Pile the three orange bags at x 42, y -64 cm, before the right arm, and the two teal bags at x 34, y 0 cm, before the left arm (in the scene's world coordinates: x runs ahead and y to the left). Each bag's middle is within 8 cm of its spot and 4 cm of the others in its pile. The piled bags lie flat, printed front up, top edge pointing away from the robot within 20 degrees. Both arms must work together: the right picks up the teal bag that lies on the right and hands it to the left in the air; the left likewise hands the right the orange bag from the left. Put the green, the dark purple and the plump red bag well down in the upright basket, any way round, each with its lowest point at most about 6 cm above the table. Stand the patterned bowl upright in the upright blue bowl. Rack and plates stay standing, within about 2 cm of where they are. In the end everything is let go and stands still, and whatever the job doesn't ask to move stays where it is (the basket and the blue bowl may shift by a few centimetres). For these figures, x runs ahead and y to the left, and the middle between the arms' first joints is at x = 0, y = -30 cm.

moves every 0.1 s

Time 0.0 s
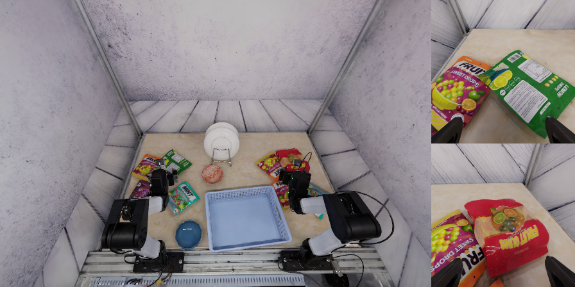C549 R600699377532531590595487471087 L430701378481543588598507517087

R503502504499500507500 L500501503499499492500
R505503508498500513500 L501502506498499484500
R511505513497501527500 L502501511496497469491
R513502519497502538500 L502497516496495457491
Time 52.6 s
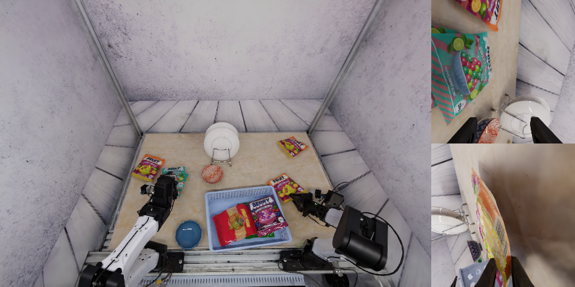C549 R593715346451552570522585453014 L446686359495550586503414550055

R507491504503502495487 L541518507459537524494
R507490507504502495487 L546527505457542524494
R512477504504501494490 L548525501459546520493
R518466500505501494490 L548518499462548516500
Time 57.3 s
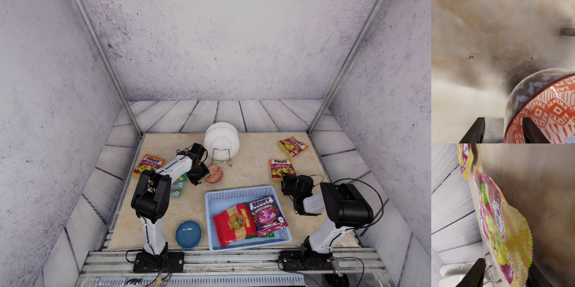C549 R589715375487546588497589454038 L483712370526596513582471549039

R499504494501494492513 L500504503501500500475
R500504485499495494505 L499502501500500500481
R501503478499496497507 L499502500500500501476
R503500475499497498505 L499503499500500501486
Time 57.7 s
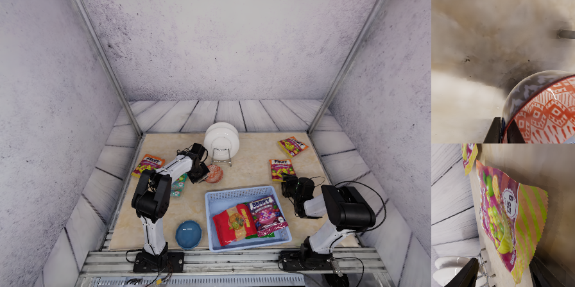C549 R589714372486545588505590456054 L483713371527595514582469548005

R503488482 L498501499
R503478489497499499500 L497501498
R505465500495498499500 L497486498
R509462507492498499500 L497472498
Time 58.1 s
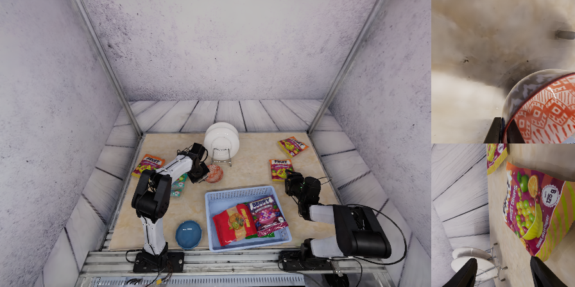C549 R590699371486537592506593463055 L483712370526595514582470548005

R521476528487496499500 L492448491499504502496
R529495543483495499500 L488426486500509502496
R538514552481494499500 L481415472502517501496
R540521553481492500500 L475412458503524501496
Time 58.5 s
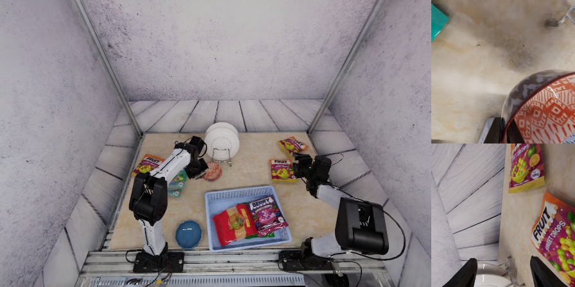C549 R600688386488540591508592461055 L481701368523597509586475545005

R544521549485491501500 L466428439502531501496
R548517549488491501500 L463446427500537502496
R551521543490491502500 L464466417498542500496
R553526538490491503500 L467479412497545499496
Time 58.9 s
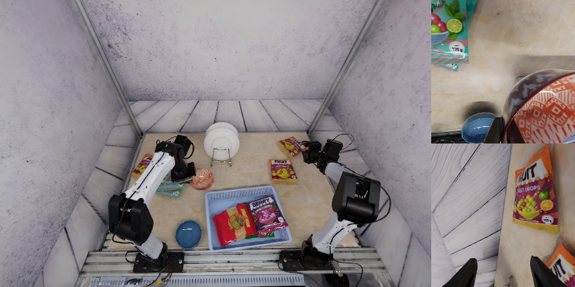C549 R620688407485546587511589455055 L468682347521598503597478513005

R543529525491491503500 L471492411497547496496
R532530515491492504500 L476498413498547494496
R513527503492493504500 L483516422498543492496
R502522498493494504500 L489531431499539490496
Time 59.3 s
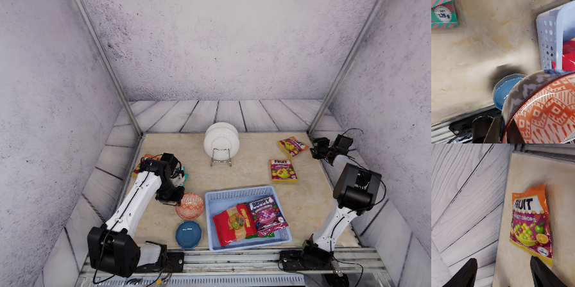C549 R632691414483549586512587453055 L459685324521597491595478479005

R496519496494495504500 L495533449500531490496
R497517496495496504500 L500526466502524490496
R499516497495497503500 L505509488505516490496
R499516498495497503500 L508500498505509491496
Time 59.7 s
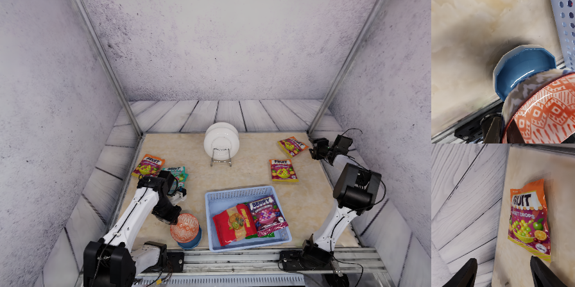C549 R631692413479550584512587452055 L455696310521596482586473456005

R500515498496498503500 L508494501504505492496
R500512498497499502500 L508494499502503493496
R500506498 L507493497501502494496
L507493496501501494496
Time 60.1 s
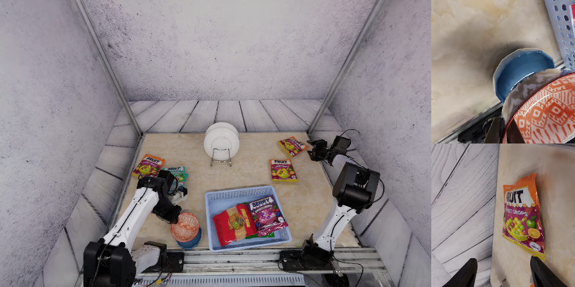C549 R630696413477552582512585449055 L456696311522596483584473453005

L506494496500501495496
R502499500 L504495496500500496496
L502497497
L501498498
